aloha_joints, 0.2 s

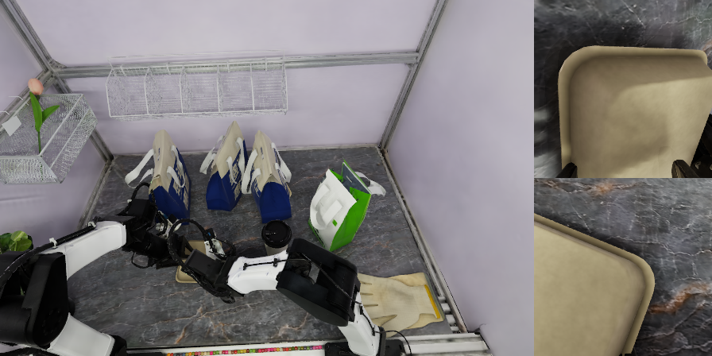R joints 66 117 69 -12 30 37, 267 76 18, 63 17 -75, 32 -95 5, 0. L joints -7 92 50 -40 33 -13, 265 174 49, 3 -56 -83, 5 -83 56, 61. Camera -88 -67 824, 64 -1 -77, -4 -100 -2
[-0.126, 1.600, 0.873, -0.704, 0.571, -0.231, 0.65, 1.151, 2.043, 1.202, -0.215, 0.526, 0.645, 0.00]

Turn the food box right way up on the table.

[-0.123, 1.639, 0.858, -0.676, 0.579, -0.202, 0.65, 1.155, 2.040, 1.205, -0.189, 0.501, 0.643, 0.00]
